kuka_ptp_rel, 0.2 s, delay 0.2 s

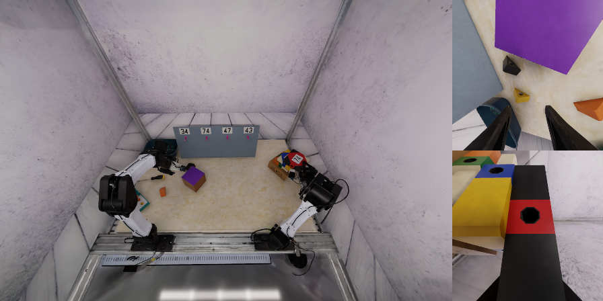R joints -47 118 42 74 -49 -89, 397 -545 141, 100 4 -1, 1 -2 100, 30. L joints -3 99 74 -45 9 102, 391 257 119, 34 -17 -92, -89 27 -38, 50. Camera -142 -67 893, 66 0 -75, 0 -100 0

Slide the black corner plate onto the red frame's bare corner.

R: GRIP(0.0)
L: PTP_REL {A1 0.04, A2 -0.15, A3 -0.27, A4 0.09, A5 0.09, A6 0.03}
L: GRIP(50.0)
